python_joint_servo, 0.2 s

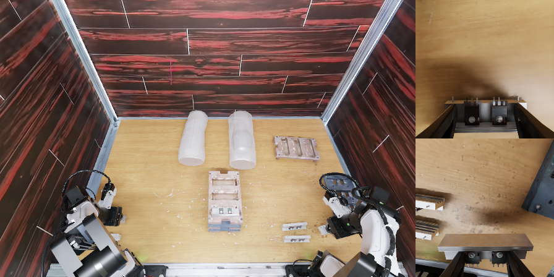R joints -39 59 38 -62 -8 -54, 139 -392 74, 17 2 -99, 26 -97 2, 44. L joints 43 77 34 -34 14 44, 202 435 24, 33 -2 -95, -6 -100 1, 61. Camera -111 57 890, 63 0 -78, 0 -100 -1
right.servo_j([-0.683, 1.034, 0.663, -1.084, -0.133, -0.945])
right.gripper.move(0.044)
left.servo_j([0.745, 1.339, 0.596, -0.587, 0.241, 0.764])
left.gripper.move(0.061)

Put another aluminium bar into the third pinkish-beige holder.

right.servo_j([-0.627, 1.166, 0.784, -1.158, -0.167, -1.336])
right.gripper.move(0.000)
left.gripper.move(0.062)
